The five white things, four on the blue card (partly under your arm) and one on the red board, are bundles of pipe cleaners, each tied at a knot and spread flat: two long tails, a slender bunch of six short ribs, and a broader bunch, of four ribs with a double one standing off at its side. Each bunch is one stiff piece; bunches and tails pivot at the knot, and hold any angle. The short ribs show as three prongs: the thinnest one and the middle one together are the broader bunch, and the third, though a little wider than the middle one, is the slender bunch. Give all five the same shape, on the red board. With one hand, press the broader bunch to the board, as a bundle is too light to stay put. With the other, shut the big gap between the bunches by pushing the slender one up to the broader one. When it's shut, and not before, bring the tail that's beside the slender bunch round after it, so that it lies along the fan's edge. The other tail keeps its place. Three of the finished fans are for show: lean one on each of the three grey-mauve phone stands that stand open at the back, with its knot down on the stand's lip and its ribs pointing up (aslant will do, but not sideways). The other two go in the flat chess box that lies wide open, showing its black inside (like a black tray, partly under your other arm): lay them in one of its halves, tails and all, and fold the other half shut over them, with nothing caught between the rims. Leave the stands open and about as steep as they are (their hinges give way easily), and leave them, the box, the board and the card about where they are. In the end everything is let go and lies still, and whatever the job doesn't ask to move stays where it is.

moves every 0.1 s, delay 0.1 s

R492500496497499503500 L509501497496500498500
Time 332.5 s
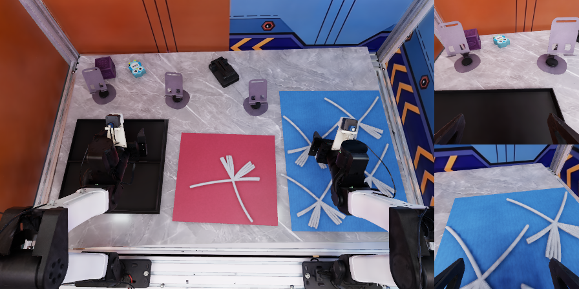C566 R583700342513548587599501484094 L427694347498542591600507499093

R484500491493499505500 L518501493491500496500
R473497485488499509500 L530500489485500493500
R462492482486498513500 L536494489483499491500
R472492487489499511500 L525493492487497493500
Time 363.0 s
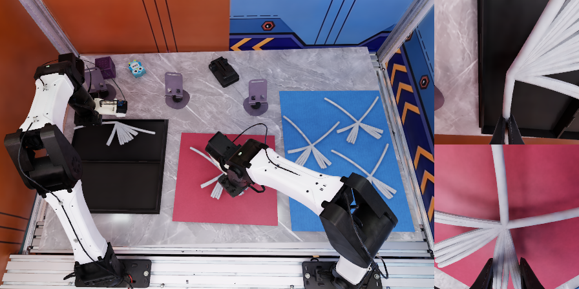C566 R510708307494600507576500565029 L400704357498600499512500401004

hold
L502498501
L503498501
L503498501
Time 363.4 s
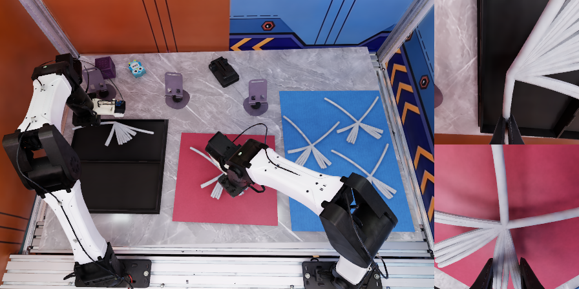C566 R510708307494600507576500565029 L399704357499600499512500401004

L502498501
L501498501
hold
hold
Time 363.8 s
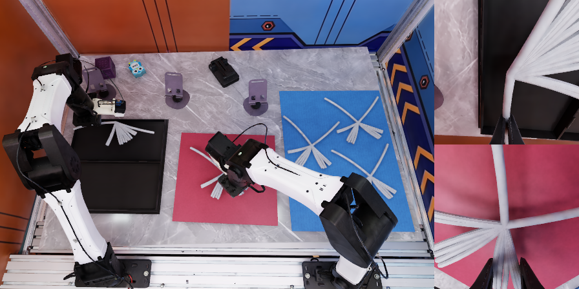C566 R510708307494600507576500565029 L400704357500600500512500401004

hold
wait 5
R500504500 L500508501
R500509500 L499515502
R501514500 L499521503
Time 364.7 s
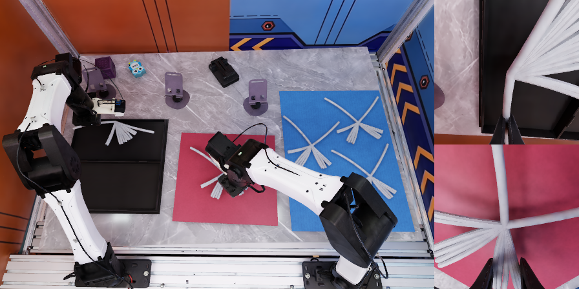C566 R510708307494600507576500565029 L400703357500600500512500401004

R502517499 L499526502
R503515497 L499523500
R503514497 L499520500
R503512497 L499518500
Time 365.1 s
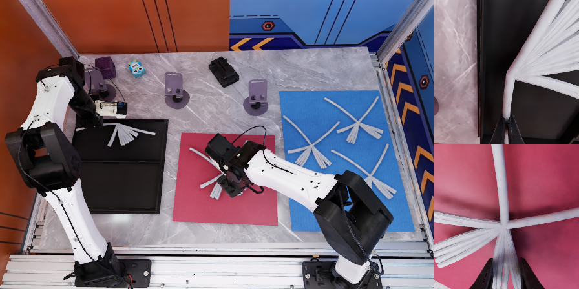C566 R509711308494600507576500565029 L400708358500600500512500401004

R504512497 L499518499
R504511496 L499516499
R504509497 L499516499
R504507497 L499516499
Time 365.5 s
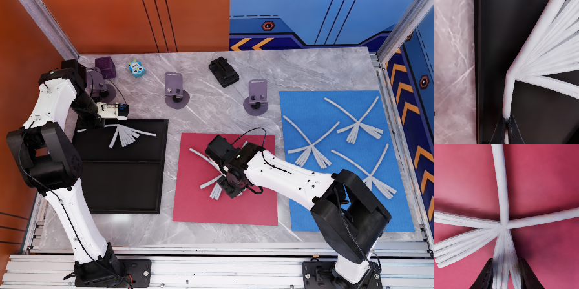C566 R509713308493599508576500565029 L400711358500600500512500401004

R504505496 L499517498
R505505496 L499517497
R505505496 L499515497
R504504496 L499512497
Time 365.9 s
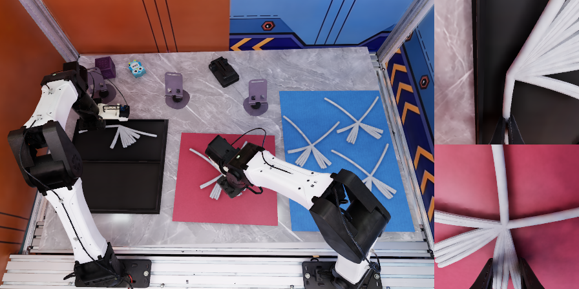C566 R509714308493599508576500565029 L400713358500600501512501401004

R503502498 L499509498
R501501499 L499509497
L499509497
L499508497
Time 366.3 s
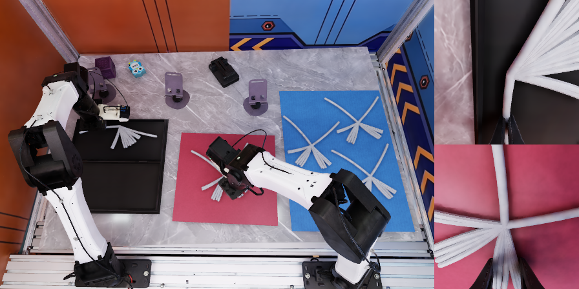C566 R510715307494600507576500565029 L400714358500600501512501401004

L499505498
L499502499
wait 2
R500500500500500500520 L499501499500499500519
R500500500500500500520 L499501499500499500519
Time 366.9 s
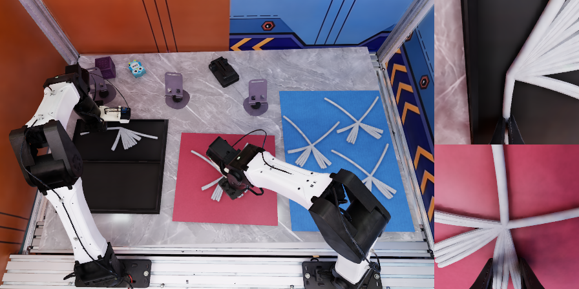C566 R510715307494600507576500565029 L400716358500600500512500401006

R500500500500500500518 L499501499499499500514
L500501494497499500500
L500501494497500500500
L500501494497500500500
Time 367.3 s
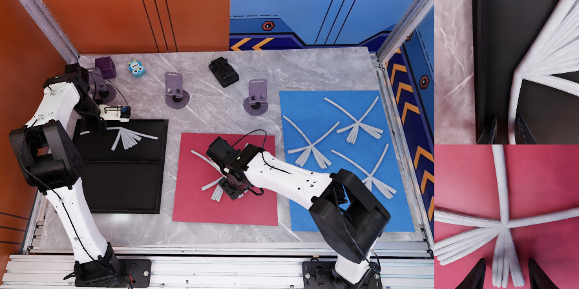C566 R510715307494600507576500565047 L400716360499600502512502401021

R499494501501500502500 L500495495498500500500
R497488503502500503500 L500489497500500501500
R496479504504500505500 L499481499502500501500
R494469506506500507500 L498472504506500502500
R493461508508500509500 L498463506507500502500
R492456508509500510500 L499454507507500502500
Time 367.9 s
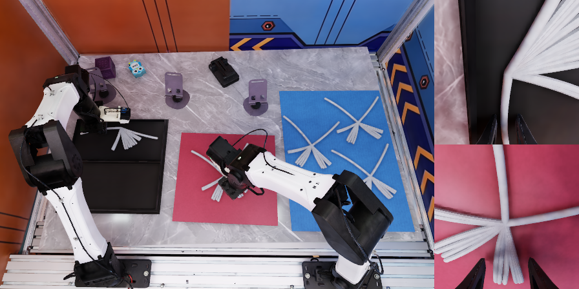C566 R509712308492599509576500565047 L400715357500600499512499401021

R498467507507499511500 L508450504507494501500
R504478506505498511500 L516448503507489500500
R509486505503497512500 L529454497507482498500
R509488508503496513500 L538463493506478497500
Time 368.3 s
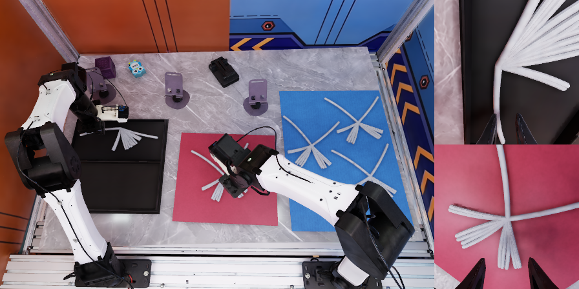C566 R509706308484598514575503566047 L401709354501600497519497402021

R502486509504495512500 L535473496505483497500
R498483509505494513495 L537478496505482495500
R498483509506494515495 L538481496506479495500
R499484507505495513500 L531480498507482496500
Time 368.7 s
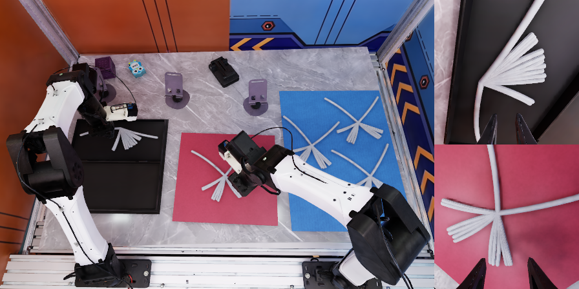C566 R513706309476596513574509567045 L411707348503600492535492407021

R501484509505495513492 L534476502508481496500
R500483510506494514492 L538476503509479495500
R499485508505494512495 L531478504509482495500
R500484508505494513491 L535479502508481494500
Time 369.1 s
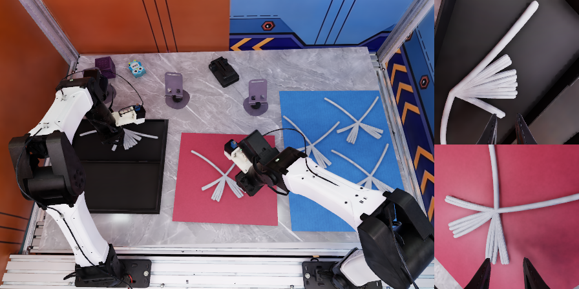C566 R516706309468594513572515568036 L419707341507599489551487415021

R499483509506493514492 L538479502509478494500
R499484507506494513500 L532480504509482495500
R500486508506494514492 L537479503509481494494
R499487508506493517492 L540479504509479494494
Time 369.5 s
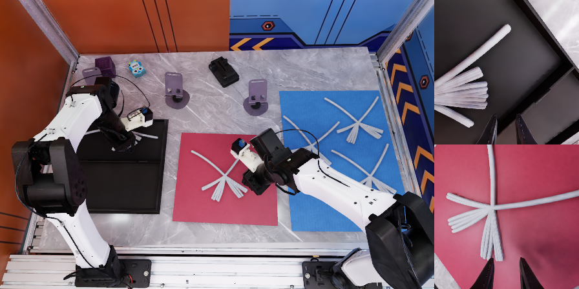C566 R518706310460591513569520570026 L428707336512599488565484426020

R498487507506493515495 L532481504509482495500
R497491507506495511491 L537481503508481494500
R494493508507495509492 L540481502508478493500
R494493507506496507495 L533481505508482494500
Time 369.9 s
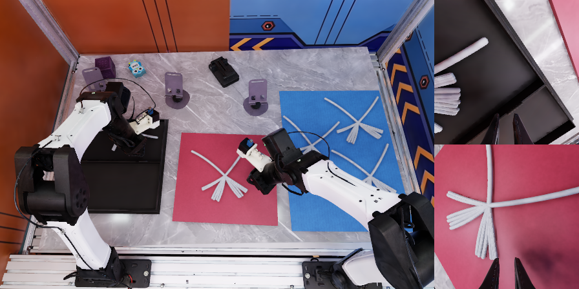C566 R521707311453587512565525571015 L437706331516598489577481439016

R495497506505496506487 L538481503508481493500
R494501506505497505488 L540481503509478492500
R495501506504497504500 L533482504509482493500
R496500505503498503500 L538481503508481492495
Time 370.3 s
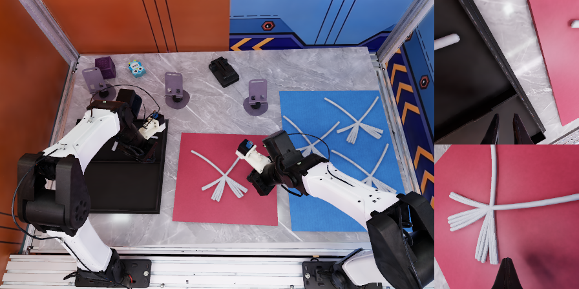C566 R520709311450586513563525573000 L446706326520597489586477454016

R496496506503498503500 L542481505508478492495
R496495506503498504500 L535482505508482493500
R497495505503498503500 L540481503508481492500
R497495504503498503500 L542481502508478491500
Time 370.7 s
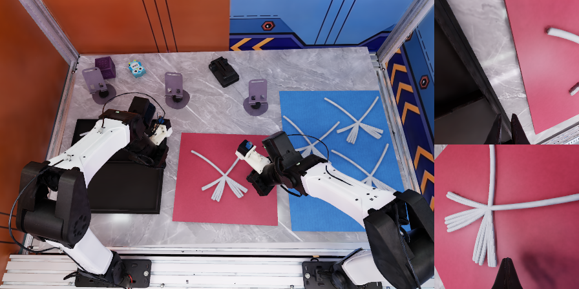C566 R519709311450585514563525574000 L455706321524597491592475470012

R498496503502498502500 L534482505508481492500
R499497502 L539481503508480491500
R499498502 L543481503507478490500
R499498501 L536481505508481491500
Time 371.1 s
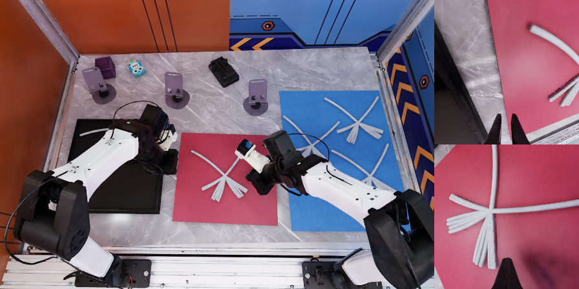C566 R519709312448584514561525575000 L463707316527596494595473488012

L541480503508480490500
L544480503507477489500
L537481505508481490500
L541480503507480490500
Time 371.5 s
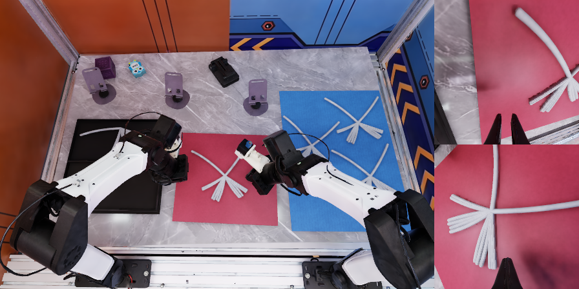C566 R519709312448584514561525575000 L472707310530595497595470506012

L541480504507479489500
L537480505508481490500
L535482506508482490495
L531483509509483491495
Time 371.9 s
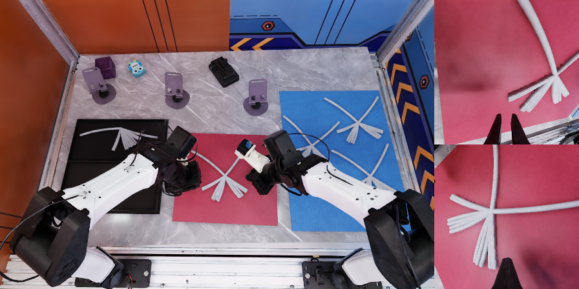C566 R519709312448584514561525575000 L481707305534594500592467522010

L529485510509484491500
L528484511509486491500
L523482514509490492500
L519483516510493492496
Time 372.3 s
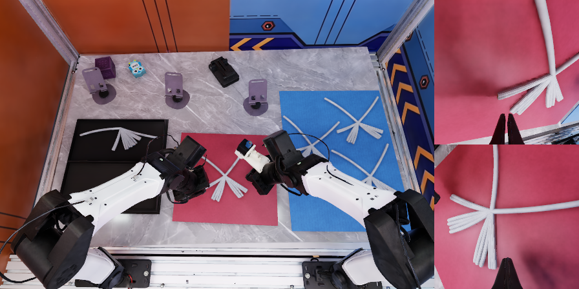C566 R519709312448584514561525575000 L486709303535594503588466534004

L516486516510496493500
L515489514510498494500
L515490514510499494500
L515492513510499495500
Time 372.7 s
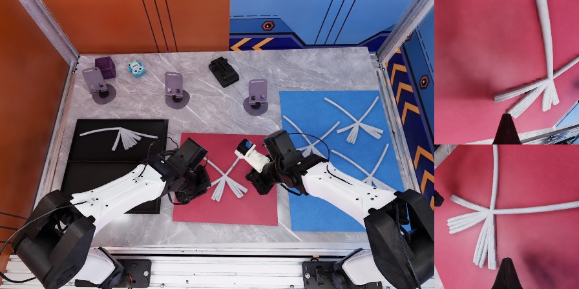C566 R519708312448584514561525575000 L487710303536593505586465538000

L515493513509499495500
L515491513509500495500
L514489514509500495500
L513489513508500495500
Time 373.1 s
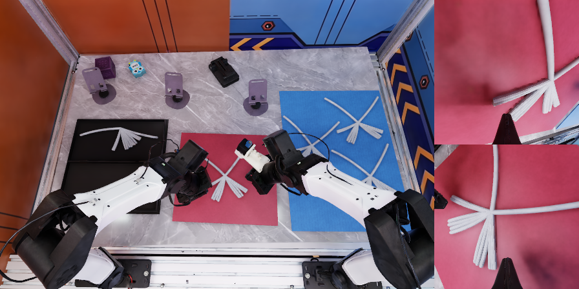C566 R519708312448584515561525575000 L488711303537593507585464538000

L513489512508500496500
L512488512508500496500
L511489511507500496500
L508490510506500497500
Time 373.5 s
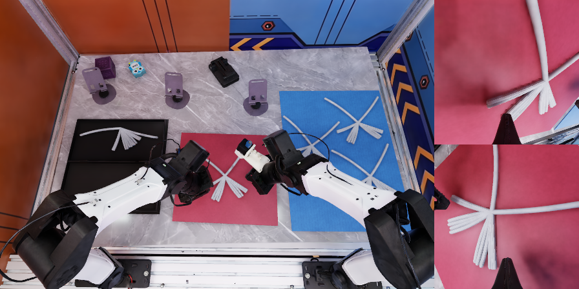C566 R519708312448584514561525575000 L489710304538592509585461537000

L506491507504500498500
L504492505503500498500
L503493503
L503493503
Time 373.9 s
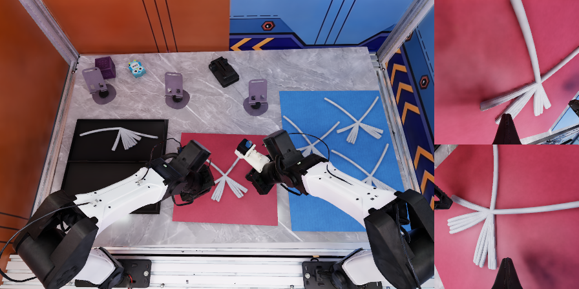C566 R519708312448584514561525575000 L490710306539591512584459535000

L502494503
L502495502
L501497501
hold
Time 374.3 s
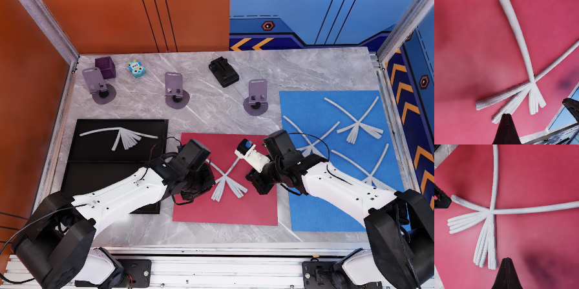C566 R519708312448584514561525575000 L491708306540591513584458535000

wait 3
R500505501 L500506500
R500510502 L500511501
R499512502 L500514501
R500516502 L499518500
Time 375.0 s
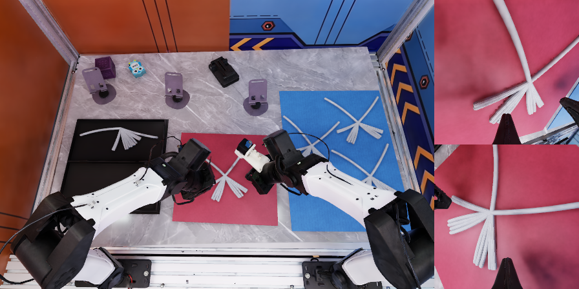C566 R518708312448584515561525576000 L491708307541590515583456534000

R501517500 L497522498497500502500
R501517499 L495524495496500503500
R502518497 L494525493496500503500
R503519496 L494525493496500503500
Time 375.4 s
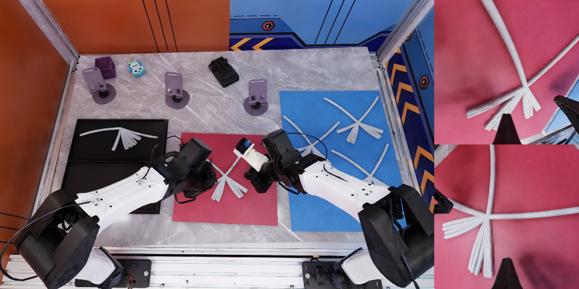C566 R518710314447583516561524576000 L493709308542589516583455534000

R504519495 L494525493496500503500
R503516495 L494522493496500503500
R503514495 L494520493496500503500
R503512495 L494517493497500503500
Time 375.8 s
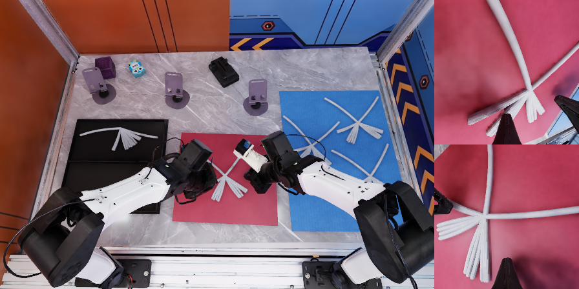C566 R518712314447583516561524576000 L493711308542589516583455534000

R504512495 L494517493496500503500
R504513494 L493518492496500503500
R504513494 L493518493496500503500
R504511495 L494515493497500503500
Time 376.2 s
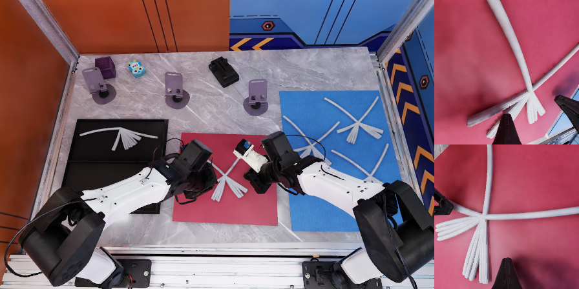C566 R518713314447583516561524576000 L492712308542590515583455534000

R502506497 L497509495
L498505497
L497504497
R501501499 L497504498
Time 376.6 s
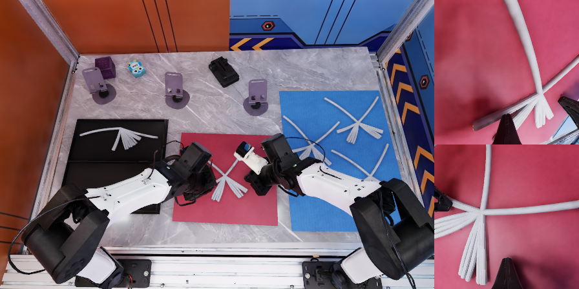C566 R518715313447584515561525576000 L492714307541590514583456534000

R501501499 L497504497
R501501499 L497504497
R501501499 L497504497
R501501499 L497504497
R501501499 L497504497
L497504497
R501501499 L497504497
L497504497
L497504497
L497504497
L497504497
L497504497
L497504497
L497504497
R500500495 L497504497
R499498490 L497504497
R496498484 L497504496
R494498480 L497504497
R489498477499501500500 L497504497
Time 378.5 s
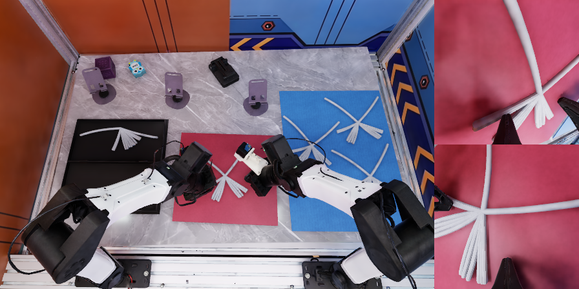C566 R518715312447584516561524576000 L492714307541590514583456534000

R485498477 L497504497
R483497479 L497504496
R482497481 L497504496
R482497481 L497504497
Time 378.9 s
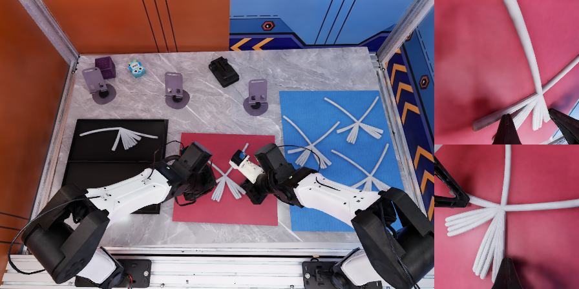C566 R514715306448584516561524576000 L492714307541590514583456534000

R482497482 L497504497
R483497483 L497504497
R484497484 L497504496
R489497489 L497504497
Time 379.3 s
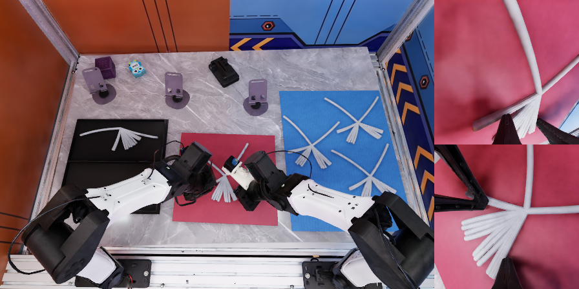C566 R509715302448584516561524576000 L492714307541590514583456534000

R493497493 L497504497
R499495498 L497504497
R503493501 L497504496
R506486504 L497504496
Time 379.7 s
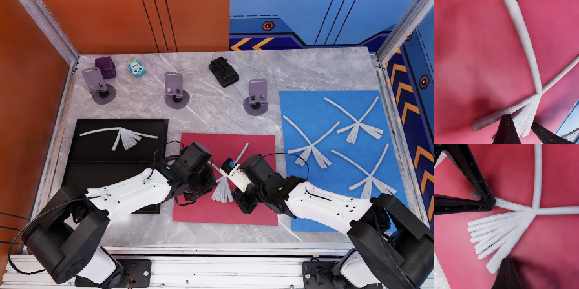C566 R508715301448584516562524575000 L492714307541590514583456534000

R508479505 L497504497
R508474512 L497504497
R504469520502498503500 L497504497
R494464532504497505500 L497504496
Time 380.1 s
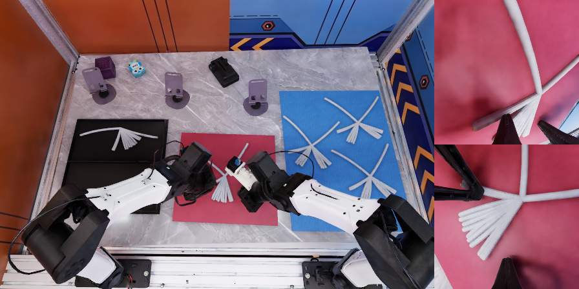C566 R513714302452587513564525572000 L492714307541590514583456534000

R489463539505496506500 L497504497
R482470539504496505500 L497504497
R478480534502496504500 L497504497
R475487529501496503500 L497504496
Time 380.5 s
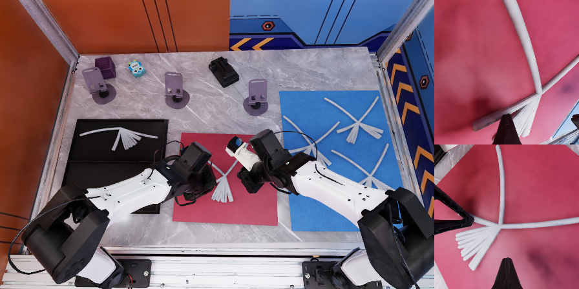C566 R512706314450585516564524573000 L492714307541590514583456534000

R473488528501496504500 L497504496
R471487530502497504500 L497504497
R470487530503497504500 L497504497
R477487521503497504500 L497504497
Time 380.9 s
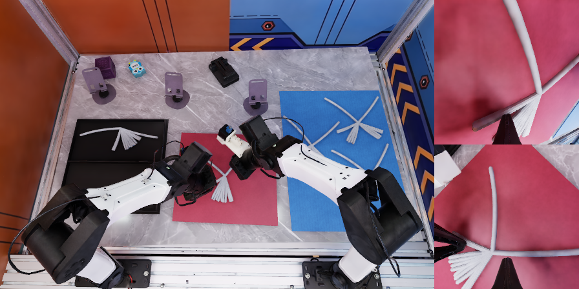C566 R506707323451586514564524573000 L492714307541590514583456534000

R483493513503498504500 L497504497
R488500508502498504500 L497504497
R489505507503498504500 L497504497
R488505507503498505500 L497504497
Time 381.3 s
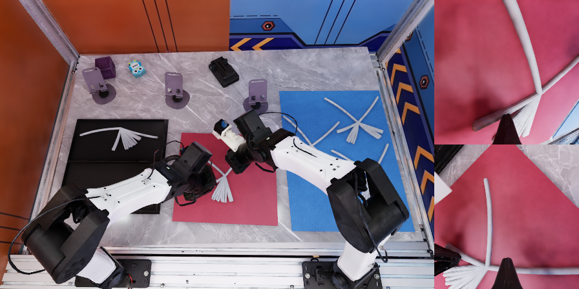C566 R504709326452586514564524573000 L492714308541590514583456534000

R488501507504498506500 L497504497
R489498506504498506500 L497504497
R489498505504498505500 L497504496
R489499505504498505500 L497504496
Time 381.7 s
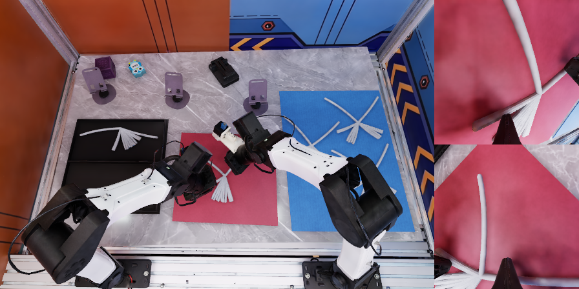C566 R503712327451586514564524573000 L492714308541590514583456534000

R490500505504498505500 L497504496
R490501504503498505500 L497504497
R490499504503498505500 L497504497
R490496505503498505500 L497504497
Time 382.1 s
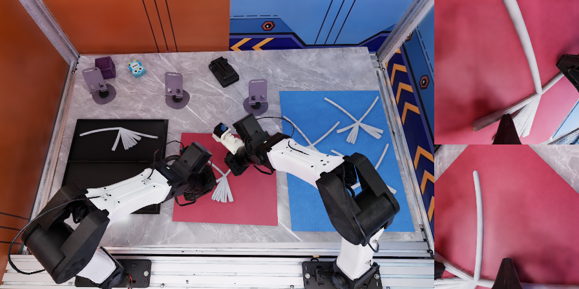C566 R503715327451586514564524573000 L492714308541590514583456534000

R491495504503498504500 L497504497
R491495503503498504500 L497504497
R492495503502498504500 L497504497
R492495503502498504500 L497504497
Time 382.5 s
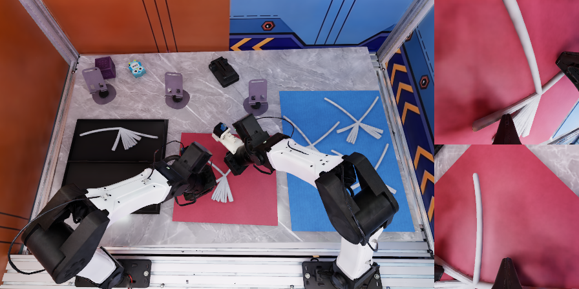C566 R503715328450585515564524573000 L492714308541590514583456534000

R493495502502498503500 L497504497
R494495501502498503500 L497504496
R495496501 L497504497
R497497501 L497504497
